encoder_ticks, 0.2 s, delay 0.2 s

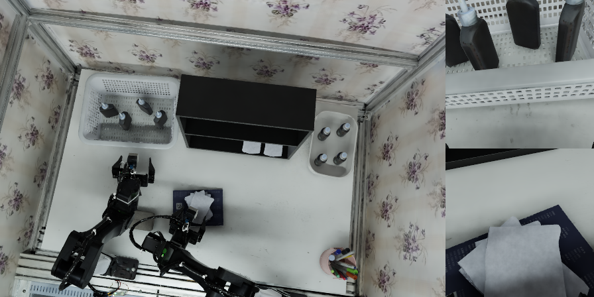R joints 75 125 83 -50 57 89, 229 43 61, 83 -20 -53, -23 -97 1, 80. L joints -12 88 22 40 -21 -2, 375 285 78, 89 18 -41, 14 -98 -13, 95. Camera 157 -62 1481, 22 4 -97, 20 -98 1
2902,3466,2994,1485,2694,3063,80,1908,3051,2296,2504,1812,2021,95

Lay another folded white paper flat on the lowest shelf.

2903,3480,2976,1525,2691,3065,81,1908,3051,2296,2504,1812,2021,94
